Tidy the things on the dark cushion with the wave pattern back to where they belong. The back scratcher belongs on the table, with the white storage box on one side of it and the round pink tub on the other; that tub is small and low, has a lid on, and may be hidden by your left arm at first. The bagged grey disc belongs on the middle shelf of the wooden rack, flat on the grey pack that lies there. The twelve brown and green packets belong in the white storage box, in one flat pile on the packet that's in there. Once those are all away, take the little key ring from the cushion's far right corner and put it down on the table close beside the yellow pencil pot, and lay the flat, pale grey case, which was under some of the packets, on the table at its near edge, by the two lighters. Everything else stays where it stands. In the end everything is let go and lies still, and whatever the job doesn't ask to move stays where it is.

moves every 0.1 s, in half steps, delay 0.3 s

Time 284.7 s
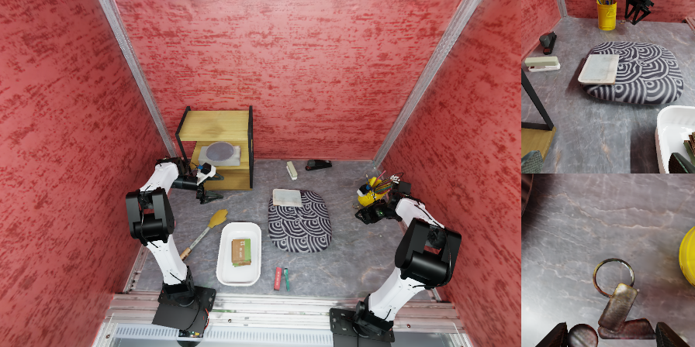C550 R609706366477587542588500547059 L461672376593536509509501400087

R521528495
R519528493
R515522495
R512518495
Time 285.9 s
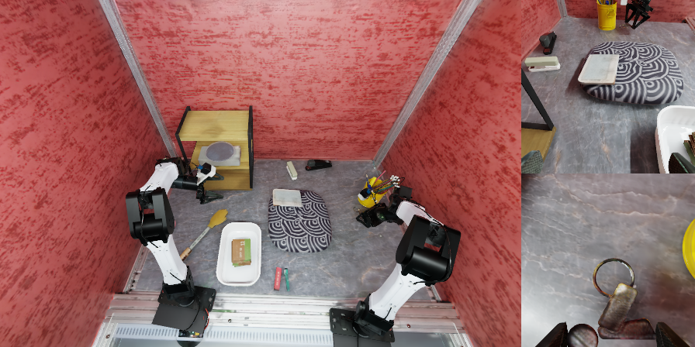C550 R612712365476587542588500548059 L461672376593536509509501400087

hold
R506512508
R509520516
R510520519
R514514523
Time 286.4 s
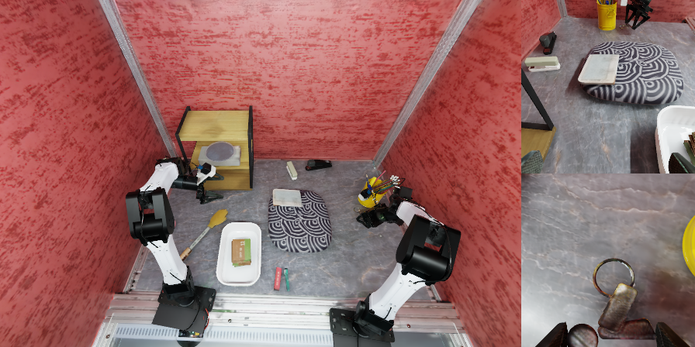C550 R613712365476587542588500548059 L461672376593536509509501400087

R514502529507500495490
R516498530507500495490
R514498526507500495490
R513500525505500497490
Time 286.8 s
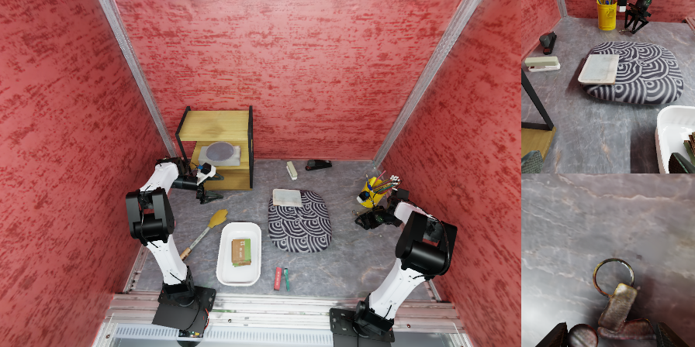C550 R613718366475588540588503548059 L461672376593536509509501400087

R511502521
R510504519
R508500518
R508494515
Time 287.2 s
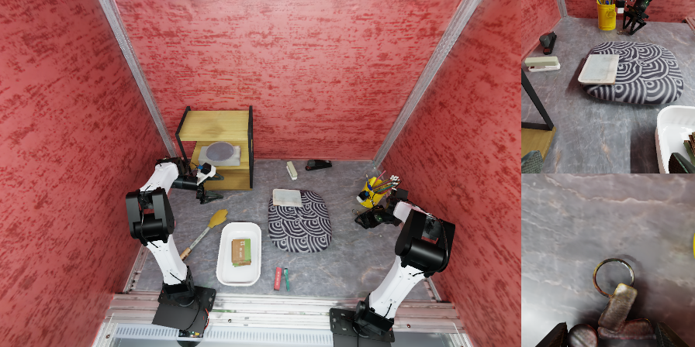C550 R614720368476588541588502548059 L461672376593536509509501400087

R506492514
R506492511
R506492511
R506492511
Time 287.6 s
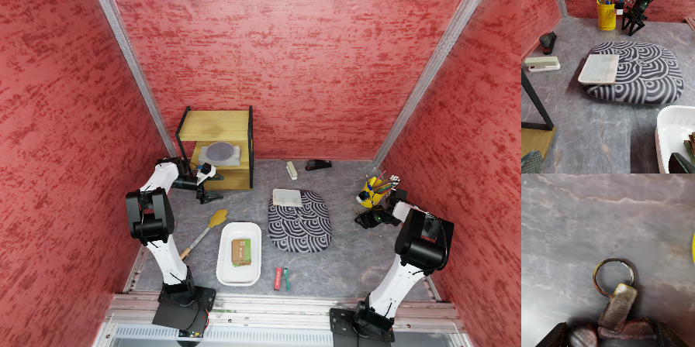C550 R614721368476588541588501548059 L461672376593536509509501400087

R506492511
R503494508
R502496504
hold
hold
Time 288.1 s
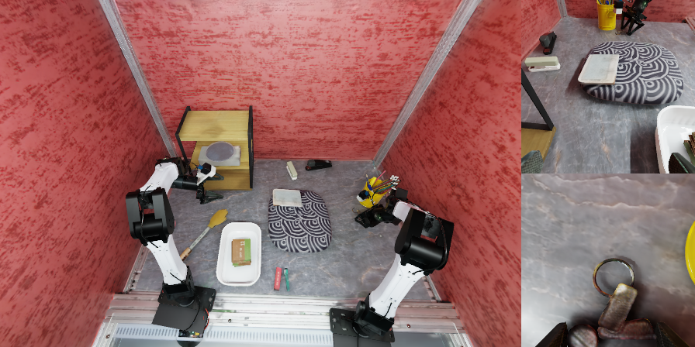C550 R615720370476587542588500548059 L461672376593536509509501400087

R500500500499500499514
R500500500499500499512
R500500500499500499509
R498504496
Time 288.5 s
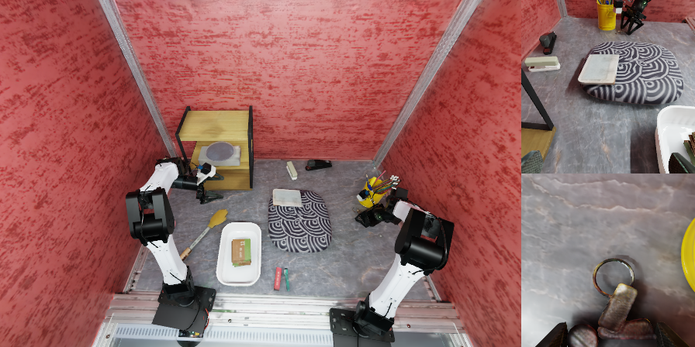C550 R615720370477587543588500548060 L461672376593536509509501400087

R498504496
R498504496
R497484492 L520510505516504501460
R495466488 L539520511530508503460
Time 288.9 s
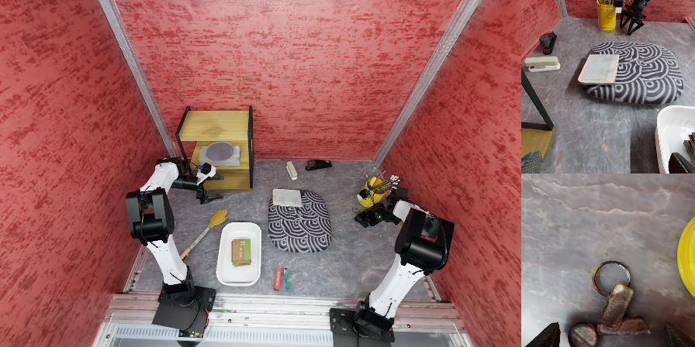C550 R616720370477587543588500548070 L461672376593536509509501400087

R492440482 L555526514544510502467
R490412481 L565516520557512502487
R482394484505502497460 L563508529564510503493
R474394487505504497460 L560506538568510502500
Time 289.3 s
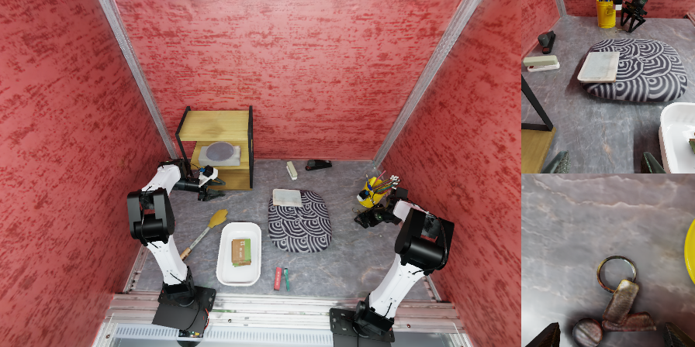C550 R615720369476588540588502548070 L463676376593537508507505400045

R449418497501510499460 L559506539565510502500
R427442507496514499475 L556508539565508502500
R435462509494514500485 L540500536552504501500
R437470514494520500500 L537498533551504503500
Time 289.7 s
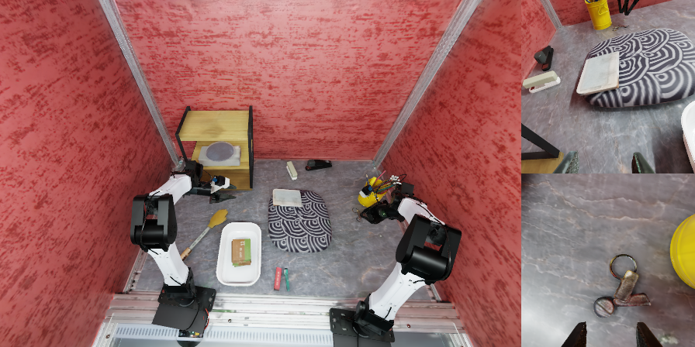C550 R613707367478588542588500547027 L474681376593536510499528404036

R440470519496526499500 L539494535554504503500
R443466522499526499500 L538500529548504503500
R432460528500526497500 L543506527548504503500
R434456532503528497500 L543510530548504503500
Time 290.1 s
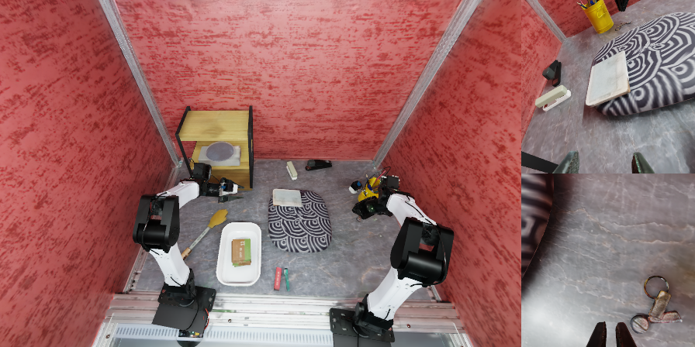C550 R601705369479590538590503544005 L481685379594533512495548412036

R444456530503528497500 L541514529546504503500
R439458529501530499500 L541520529544504505500
R437462529499532499500 L544524529547504504500
R441470527497528497500 L540522527544502505500
